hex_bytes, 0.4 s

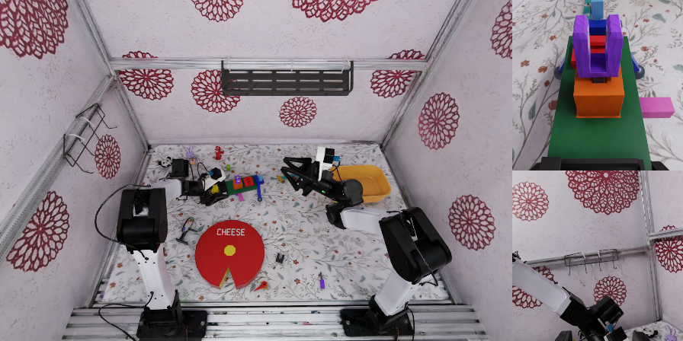R 91 556 478, -89 -38 26, 23 13 96, 37. L -126 805 570, 81 49 32, 29 13 -95, 60. Camera 885, 0 77 64, 100 0 0

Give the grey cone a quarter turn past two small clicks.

80080D8067F88027F991B7FC80180780580D7EC745
